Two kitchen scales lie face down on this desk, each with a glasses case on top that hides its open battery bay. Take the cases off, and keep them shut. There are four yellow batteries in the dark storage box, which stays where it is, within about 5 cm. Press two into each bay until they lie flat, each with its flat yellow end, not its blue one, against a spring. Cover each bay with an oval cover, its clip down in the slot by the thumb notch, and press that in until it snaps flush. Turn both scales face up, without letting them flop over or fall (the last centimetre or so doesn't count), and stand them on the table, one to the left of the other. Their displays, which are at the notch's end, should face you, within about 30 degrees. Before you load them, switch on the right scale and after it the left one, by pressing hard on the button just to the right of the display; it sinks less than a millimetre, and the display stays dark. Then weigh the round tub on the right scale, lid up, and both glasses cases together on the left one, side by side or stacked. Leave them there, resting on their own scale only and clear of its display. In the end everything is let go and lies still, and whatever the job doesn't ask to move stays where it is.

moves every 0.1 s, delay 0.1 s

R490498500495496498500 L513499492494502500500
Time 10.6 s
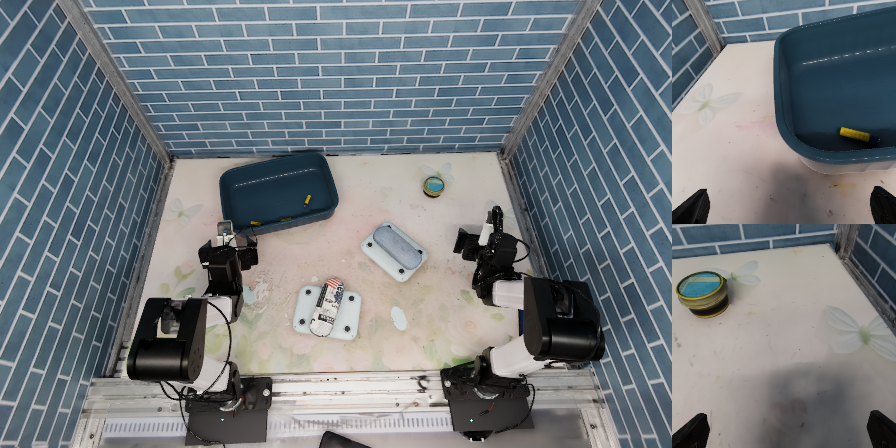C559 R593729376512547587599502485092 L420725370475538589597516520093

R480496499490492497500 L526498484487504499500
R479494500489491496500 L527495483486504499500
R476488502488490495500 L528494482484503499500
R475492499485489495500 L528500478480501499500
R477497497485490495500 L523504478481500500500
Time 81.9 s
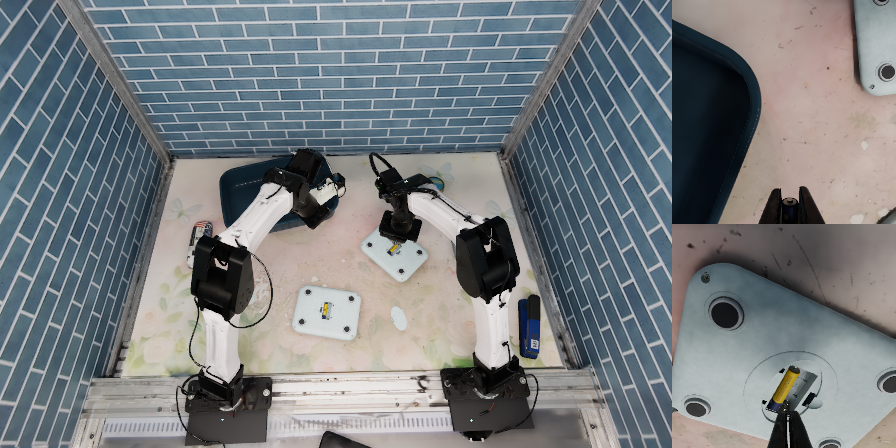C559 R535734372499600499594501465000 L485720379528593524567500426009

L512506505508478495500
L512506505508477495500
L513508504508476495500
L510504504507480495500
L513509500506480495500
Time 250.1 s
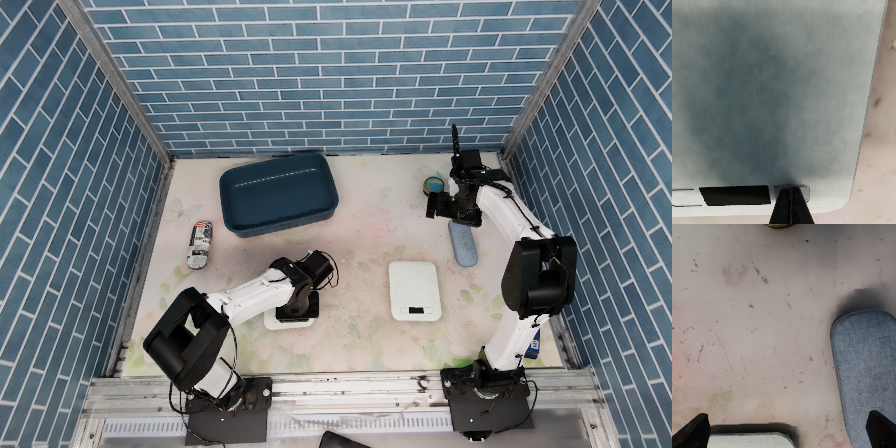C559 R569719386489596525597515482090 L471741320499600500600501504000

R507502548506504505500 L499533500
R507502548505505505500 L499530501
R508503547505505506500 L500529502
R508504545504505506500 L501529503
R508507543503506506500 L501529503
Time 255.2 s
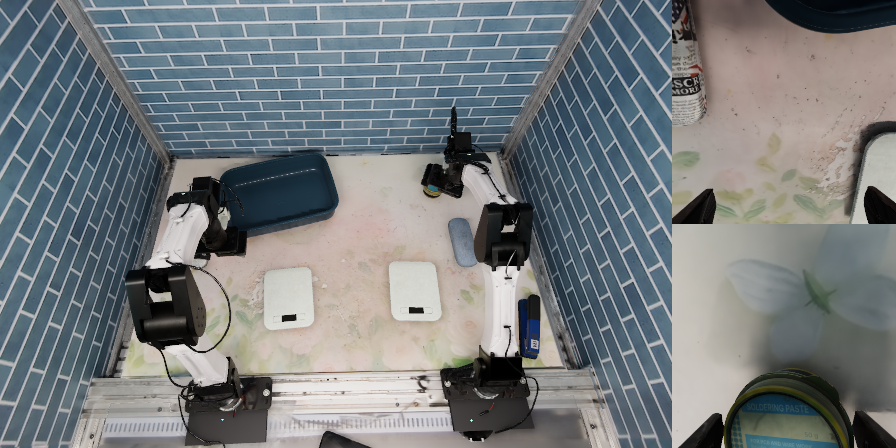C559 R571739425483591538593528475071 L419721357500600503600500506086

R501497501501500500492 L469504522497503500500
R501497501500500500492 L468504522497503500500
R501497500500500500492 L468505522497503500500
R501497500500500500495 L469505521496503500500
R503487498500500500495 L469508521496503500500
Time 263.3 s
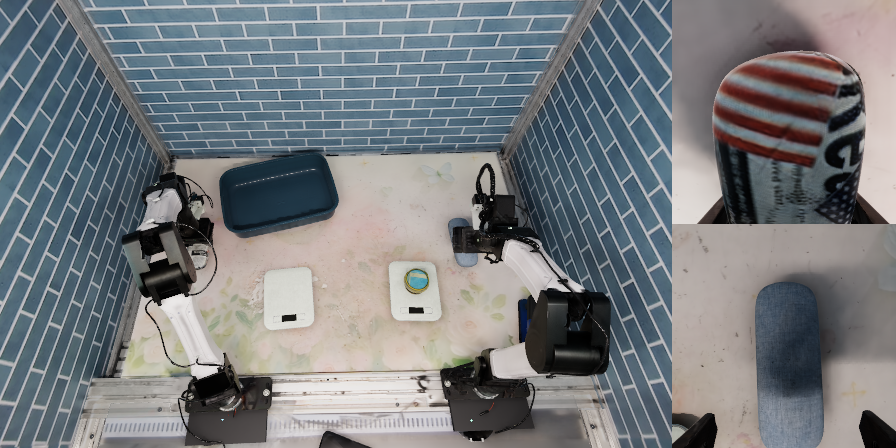C559 R585727370500588547600499502083 L393740375500600499600500502060

R500503507502497501500 L511450494
R500502504502498502500 L517445490
R499503502 L523440489504498501500
R499504501 L526438489504498501500
R499504500 L530443486504497501500
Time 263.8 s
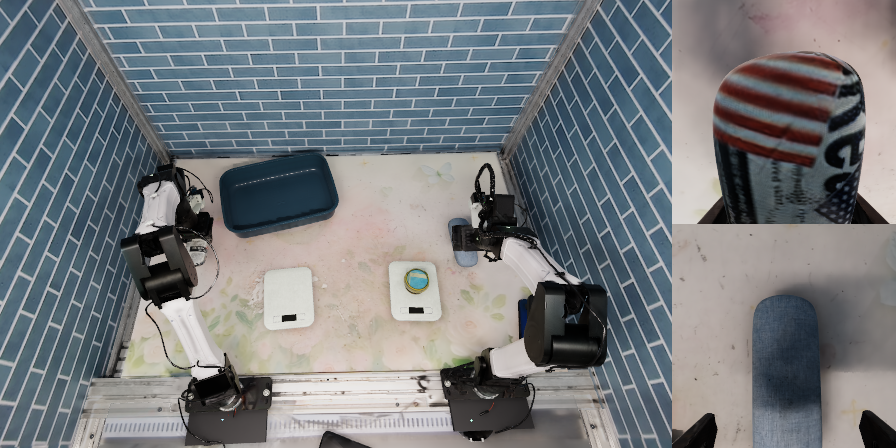C559 R586727372499587550600499503083 L399728372500600497600500501060

R499503500 L533451482504496501500
R499503499 L532460481503495501500
R499502499 L535469477502495500500
L537476476502495500500
L537480476501495500500
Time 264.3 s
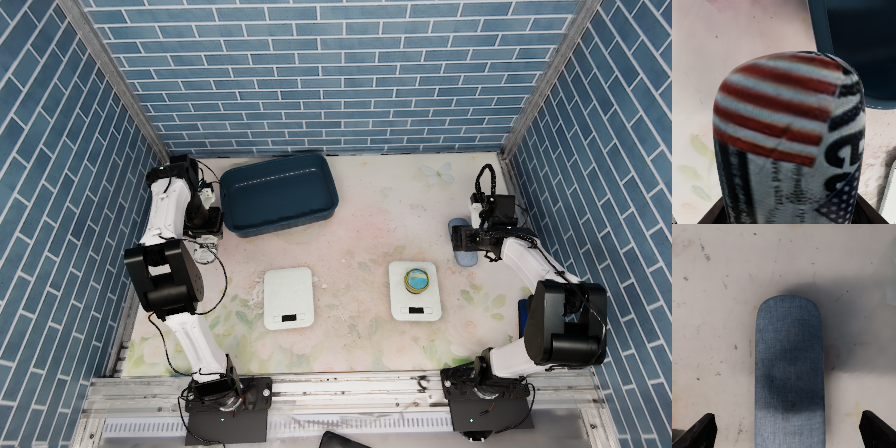C559 R585727372497587549600500504083 L412717365500600498600500501060

L539482477503494500500
L539483479504494500500
L540486477504494500500
L539488480505494500500
L539492481505493500500
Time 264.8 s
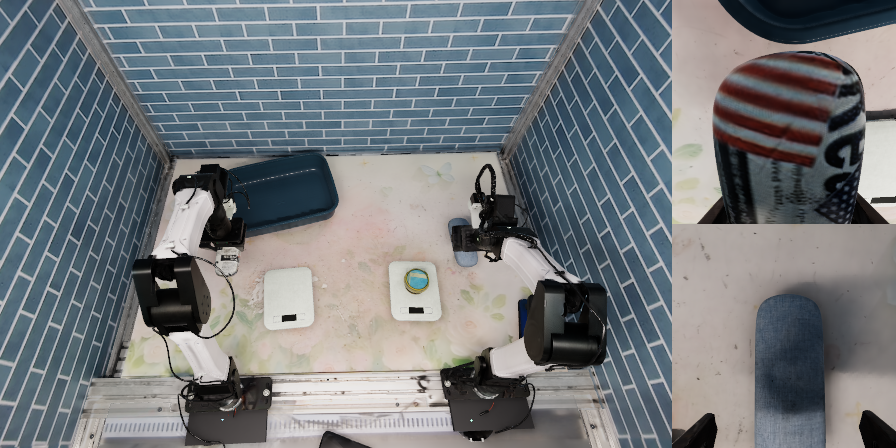C559 R585727372497587549600500504083 L428716356499600496600501502060

L537494482505493500500
L535500484505493499500
L534506485505493499500
L532508487505493499500
L529514490506493499500
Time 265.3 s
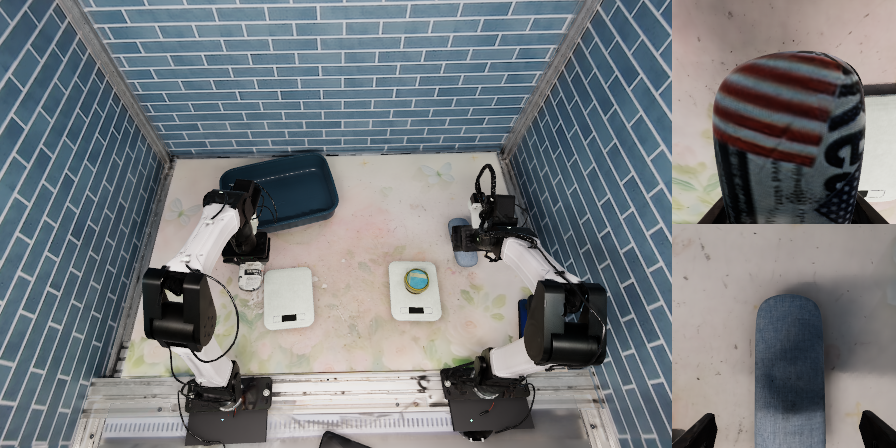C559 R585727372497587549600500504083 L442721347498600494600502503060

L526516493507493498500
L522516496507493498500
L517513501507494498500
L513510505507495497500
L509509506506496497500
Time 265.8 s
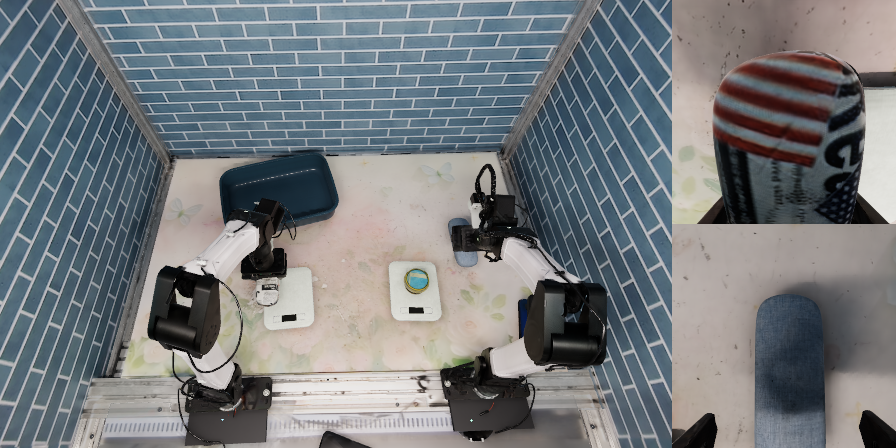C559 R585727372497587549600500504083 L450731343498600496600503507060

L507505505505496498500
L506504505504497498500
L506504504503498499500
L504506502502498499500
L504507501
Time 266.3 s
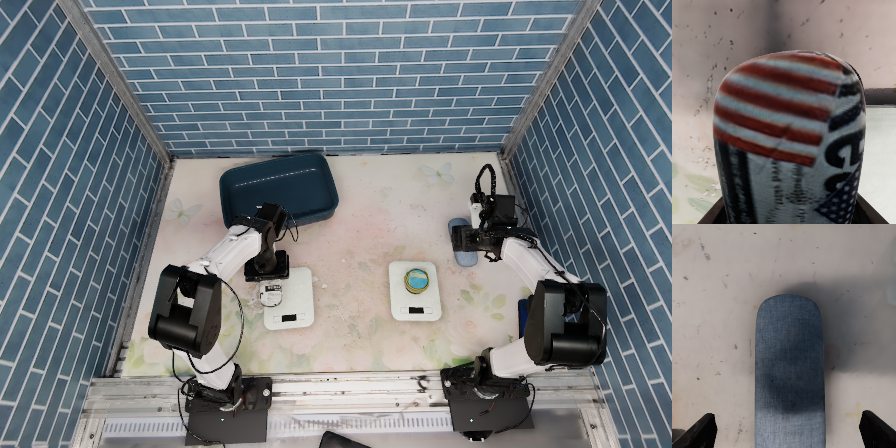C559 R585727372497587549600500504083 L450735344499600499600502508060

L504507501
L504507501
L504504501
L504501501
L504499501
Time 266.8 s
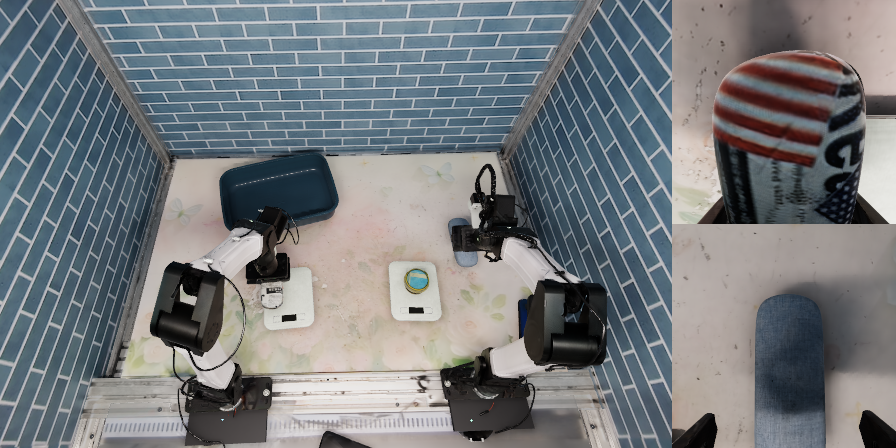C559 R585727372497587549600500504083 L450738344499600499600502508060

L504498501
L503498500
L503498500
L503498500
L502498500
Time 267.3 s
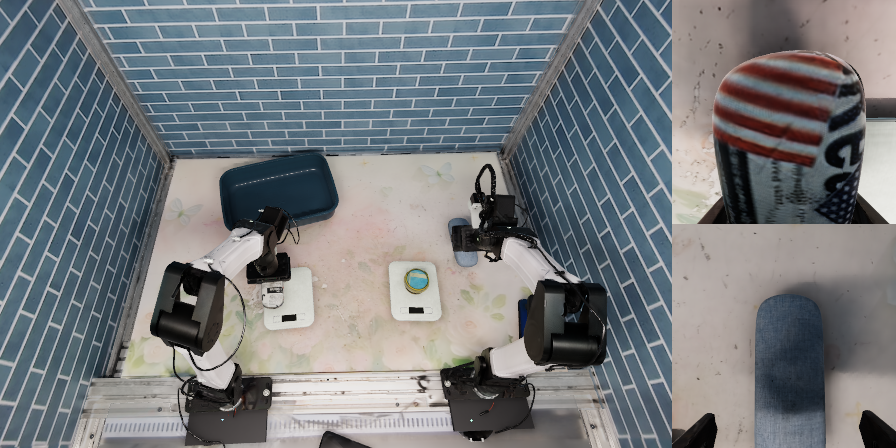C559 R585727372497587549600500504083 L451738344499600499600501509060

L501498500
hold
hold
hold
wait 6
R501511503 L500498501501500500514
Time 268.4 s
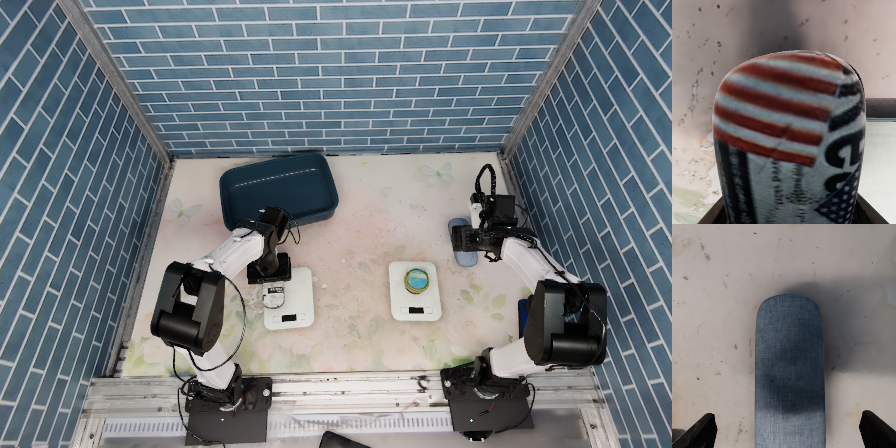C559 R585727372497587549600500504083 L451738344499600499600501510060

R502521505 L500499501501500500509
R501529508 L500499500501500500505
R502528512
R502523516504500499500 L500486500
R502519519506500499500 L500472499
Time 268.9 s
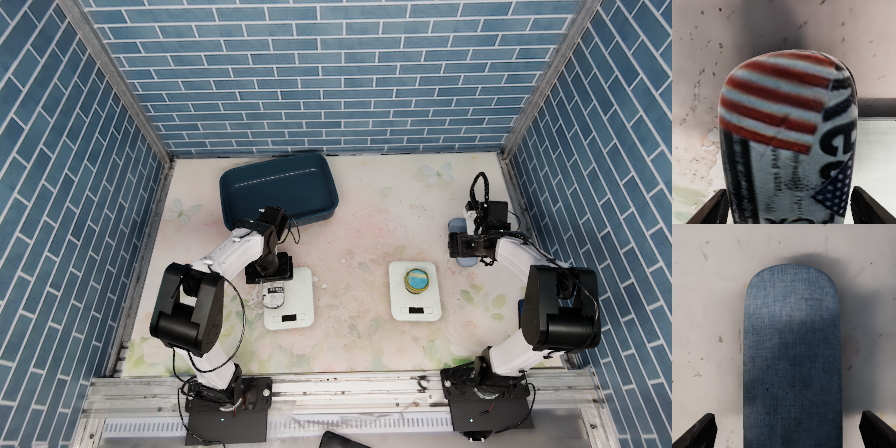C559 R585740371497590544600501504083 L451737344499600500600501510069

R502510516506500499500 L489463499503501500500
R501502513506500499500 L479460500507501500500
R501495511506500499500 L479474496505502500500
R501494509505500500495 L471482496505502502500
R501495506504500500495 L465489495506504503500
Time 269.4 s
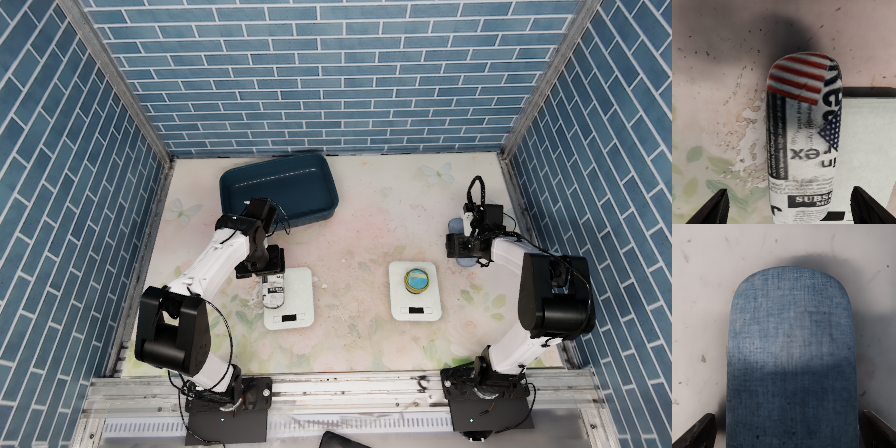C559 R585743374497588547600501504081 L447723345501600509599498511069

R501496505503500500492 L460490494507504503500
R500497504502499500492 L456486496510505503500
R500497503502499500492 L457485499512506504500
R500498502501500500492 L460486500512507504500
R501498502501500499492 L461487501512508503500
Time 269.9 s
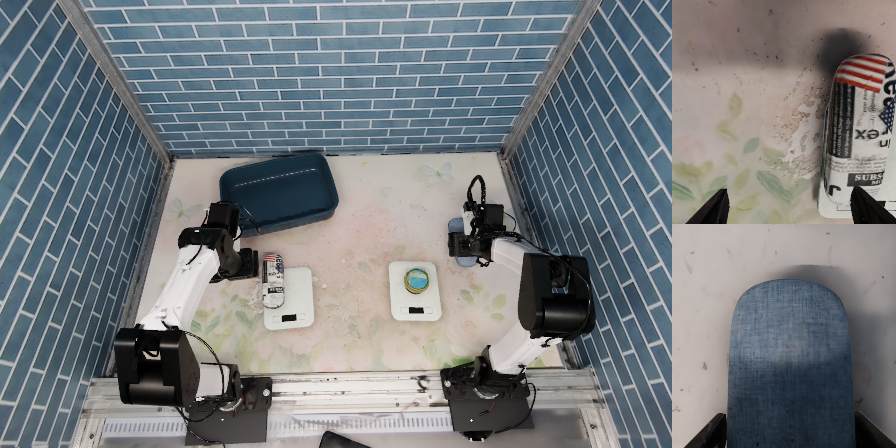C559 R585742375497587549600501504067 L430717341499598521599499511069

R501499501500500500492 L461486502512508503500
R500499500500500500492 L462487503512508503500
R500499500500500500492 L477492504509508502500
R500499500500500500492 L491497506505508501500
R501487497500500500495 L500501507502507500500
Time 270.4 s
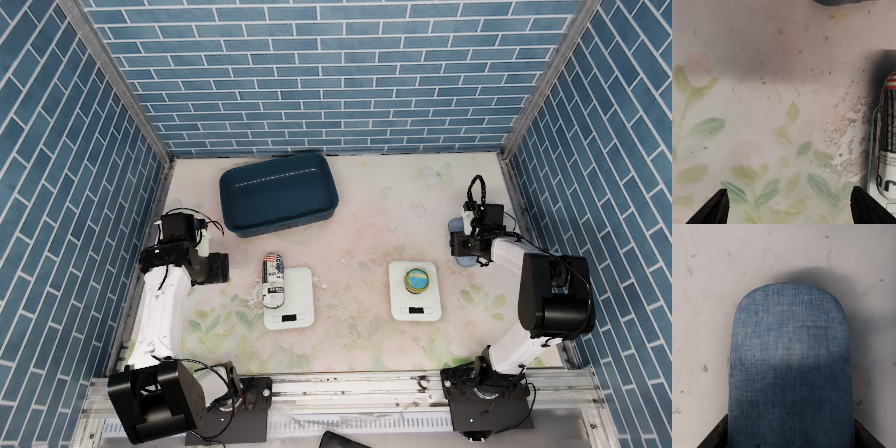C559 R585742375497587549600500504059 L417711339496594533600501509069

R500476495500500500495 L501503507502505500500
R492464491500500500506 L501503507502504500500
R485455491 L500503507501503500500
R483458494501500500500 L500503505
R475464494 L500503504
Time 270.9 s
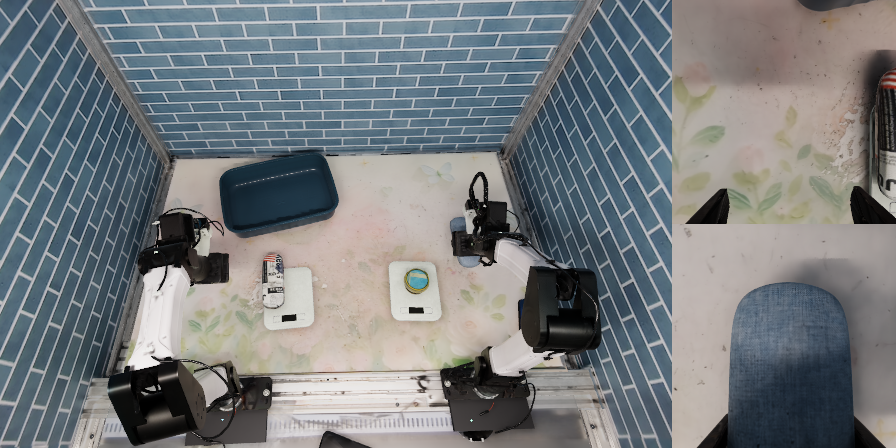C559 R583733372497587549600500506059 L417712340498594534600501504069

R470470492497502501500 L500502502
R465470490496502502500
R476475493498503502500
R477474494499504501500
R474474492499505501500
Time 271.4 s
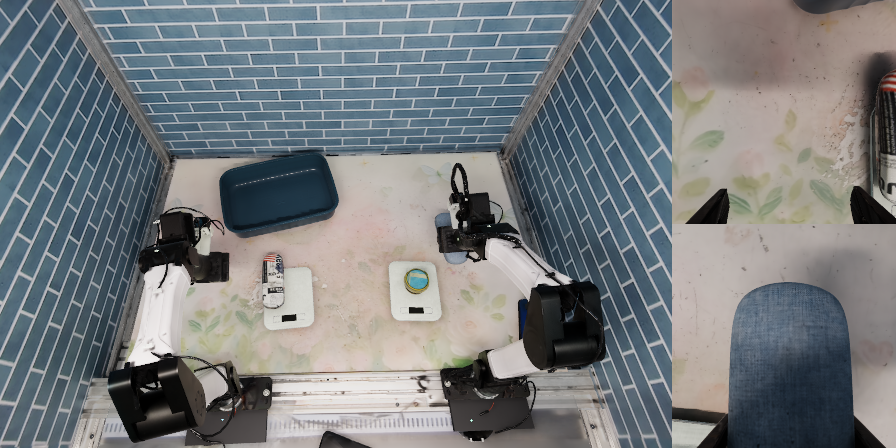C559 R571725369495589545600501509059 L417712341498594534600501503069

R468470492499504501500
R462470492500504502500
R463472491500505501500
R465477490500505501500
R464483490500505501500
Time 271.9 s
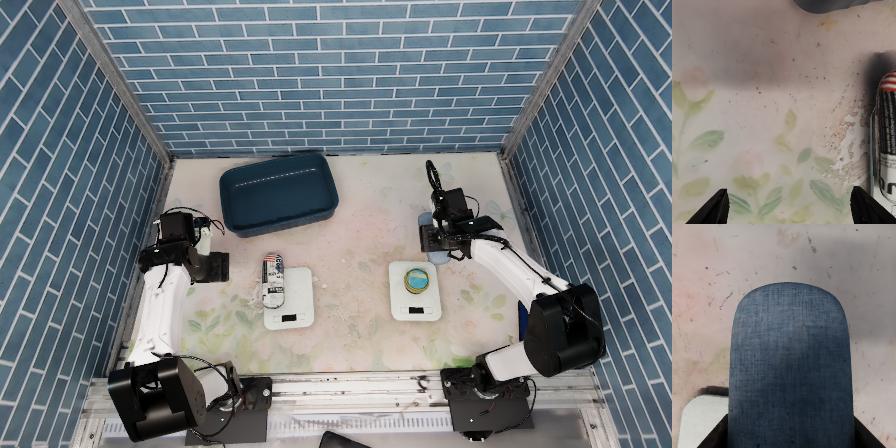C559 R555718365494590543599502510059 L417712341498594534600501503069

R464488491500506500500
R464491492501506500500
R463496493501505500500
R463500493501506500500
R462502494501506500500
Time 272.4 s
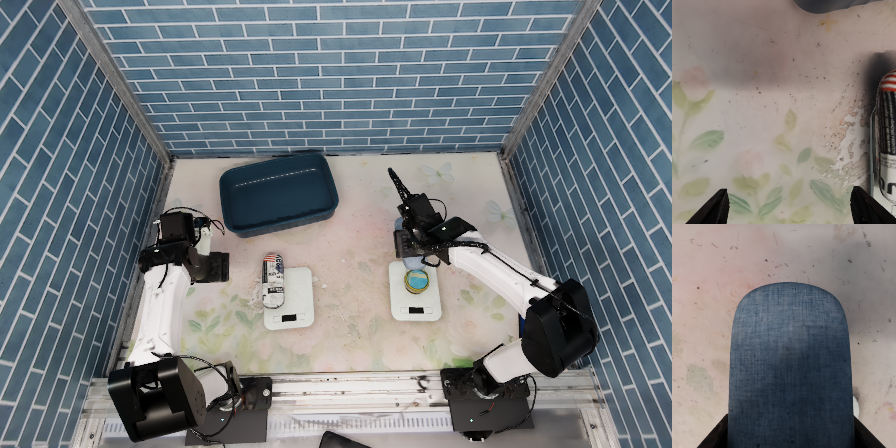C559 R538717360493590543599502511059 L417712341498594534600501503069

R460502495502506500500
R460501495503505500500
R460500496503505500500
R474497500503506500500
R474498500503506500500
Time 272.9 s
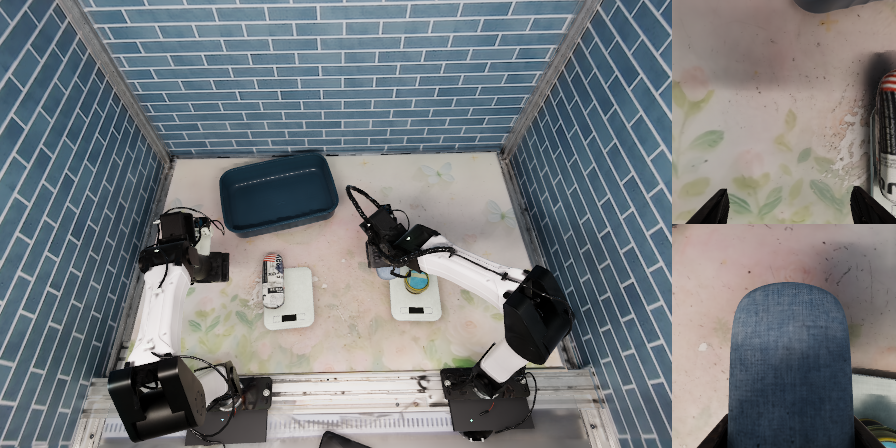C559 R521720356493590543599502512059 L417712341498594534600501503069

R472499498503505499500
R464501496503504499500
R457503493503503499500
R458503493503504499500
R461502494503505499500
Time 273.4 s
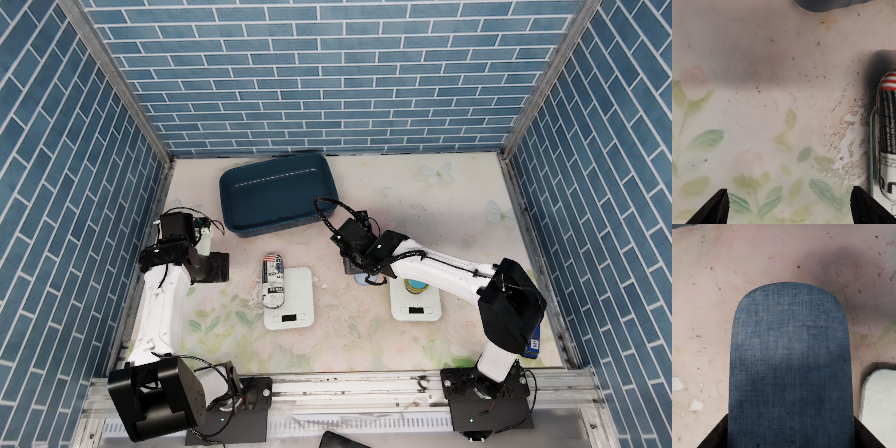C559 R506722352492590544599502513059 L417712341498594534600501503069

R462502495503505499500
R463502494503505499500
R463503494503504498500
R463504493503504498500
R463504492503504497500
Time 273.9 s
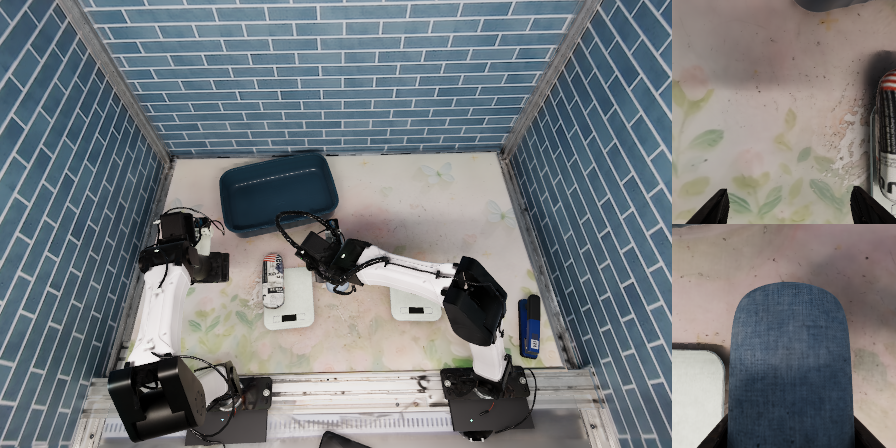C559 R488724349491589545599503513059 L417712341498594534600501503069

R464505492503504497500
R465507493503504497500
R470508494503504497500
R478508496503504496500
R488512499502504496500
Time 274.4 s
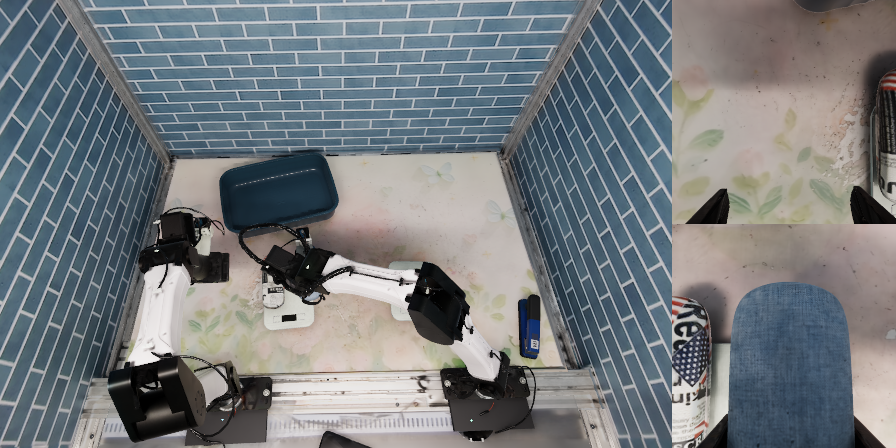C559 R471728345491588546599504513059 L417712341498594534600501503069

R495514502502503496500
R499515504502503496500
R500510504503503497500
R499507505503503498500
R499505506504503499500
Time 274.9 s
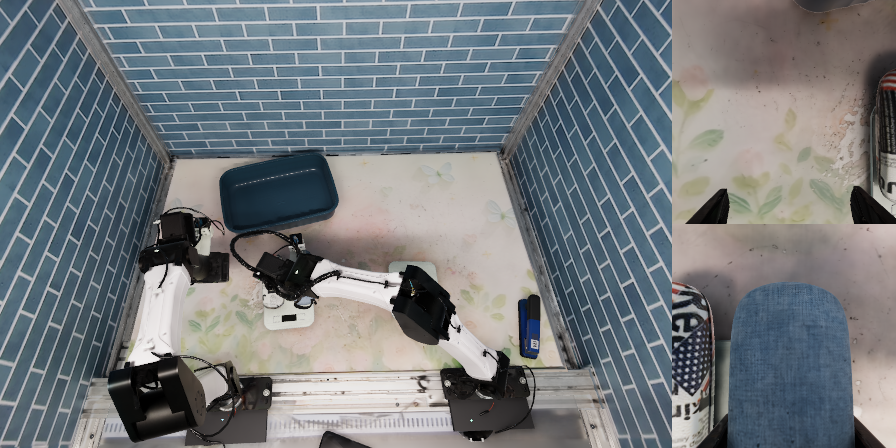C559 R470733345494589545599501512059 L417712341498594534600501503069

R498506507504502500500
R499508507504502500500
R500511507503502499500
R503514505503502497500
R503513504502502497500
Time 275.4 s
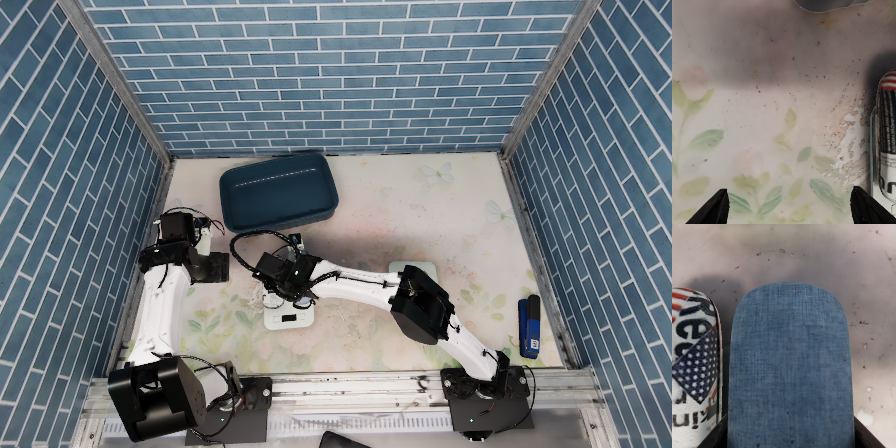C559 R468734345491588547599503512059 L417712341498594534600501503069

R504511503502502497500
R505509503502502497500
R505508502502502497500
R505507502502502496500
R505507502502502496500
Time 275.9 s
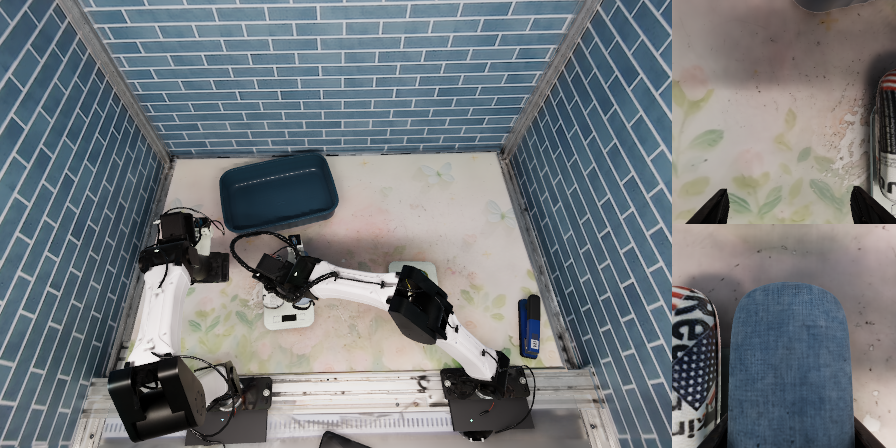C559 R468735346492588547599503512059 L417712341498594534600501503069

R504506502502502497500
R503503502
R502499501
R502498500
R501498500
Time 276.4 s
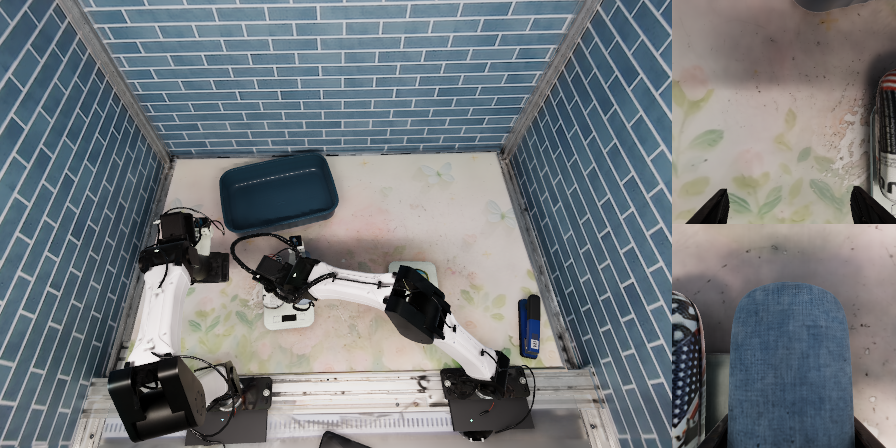C559 R469737347495587549599500510059 L417712341498594534600501503069

hold
hold
hold
hold
hold
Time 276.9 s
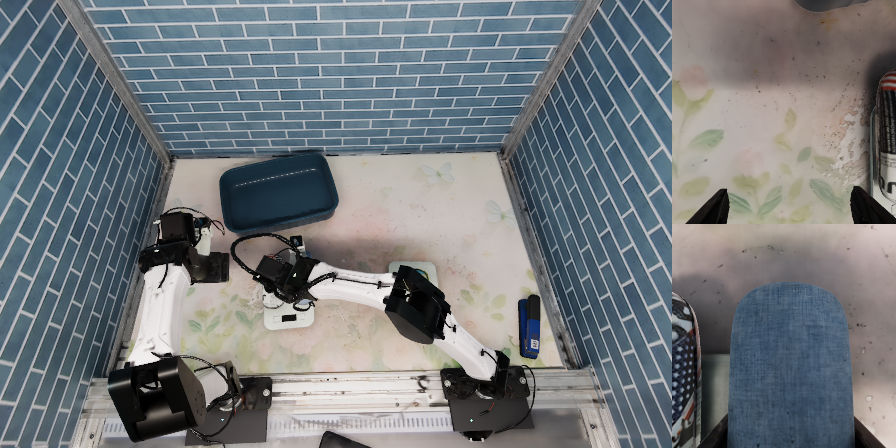C559 R469737347496587549600500510059 L417712341498594534600501503069

R499498500
R499498500
R499498500500499501514
R499498500500499501509
R499498500
R499498499
R499498499
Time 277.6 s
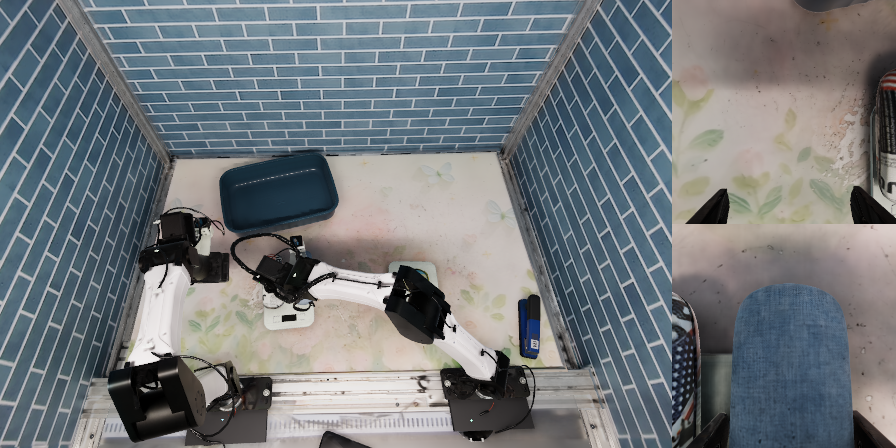C559 R469737347495587549600500510068 L417712341498594534600501503069

hold
hold
hold
R500498499
R500482496
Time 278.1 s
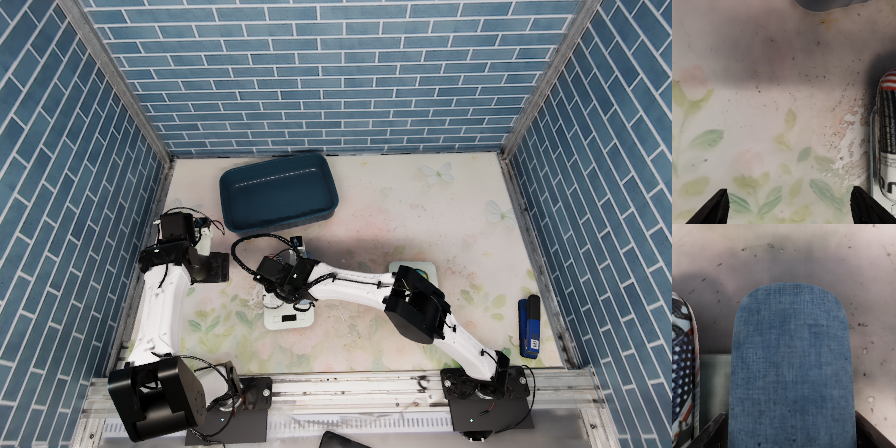C559 R469738347495587549599500510068 L417712341498594534600501503069

R501466492
R516456491498501500500
R529450492497501499500
R539457494496502498500
R546471494495502496500
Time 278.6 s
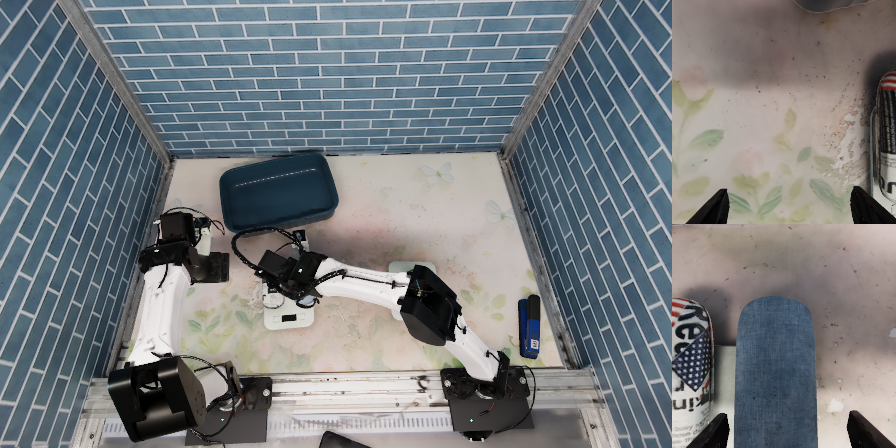C559 R474723344493587549599502510068 L417712341498594534600501503069

R549484497493502494500
R537497498493501494500
R535497498494500495500
R536495496494500496500
R543491496494500496500
